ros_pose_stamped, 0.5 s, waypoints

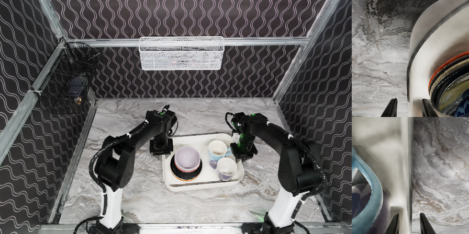R 292 -237 72, -16 -2 -99, 9 -100 0, 24. L 307 122 80, -15 0 -99, 8 -100 -1, 31. Camera -107 57 894, 62 0 -78, 0 -100 0
right_pose: {position: {x: 0.2920, y: -0.2374, z: 0.0724}, orientation: {x: 0.996, y: 0.045, z: -0.082, w: 0.006}}
right_gripper: {position: 0.0242}
left_pose: {position: {x: 0.3068, y: 0.1218, z: 0.0797}, orientation: {x: -0.996, y: -0.041, z: 0.076, w: 0.001}}
left_gripper: {position: 0.0311}

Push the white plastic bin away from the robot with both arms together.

right_pose: {position: {x: 0.2952, y: -0.2362, z: 0.0650}, orientation: {x: 0.995, y: 0.045, z: -0.084, w: 0.003}}
right_gripper: {position: 0.0237}
left_pose: {position: {x: 0.3101, y: 0.1221, z: 0.0661}, orientation: {x: -0.995, y: -0.041, z: 0.087, w: 0.003}}
left_gripper: {position: 0.0318}
